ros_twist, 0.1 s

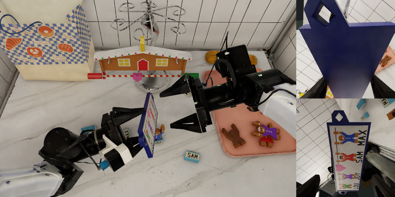R 278 -56 253, -10 94 -32, -53 -32 -78, 86. L 241 7 245, 26 -94 20, -52 -32 -79, 69. Camera 4 5 714, 56 -1 -83, -1 -100 1

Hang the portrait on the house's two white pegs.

right_twist: {linear: {x: -0.002, y: 0.024, z: -0.029}, angular: {x: -0.05, y: -0.03, z: -0.02}}
right_gripper: {position: 0.088}
left_twist: {linear: {x: 0.001, y: 0.001, z: -0.004}, angular: {x: 0.00, y: 0.00, z: 0.00}}
left_gripper: {position: 0.029}
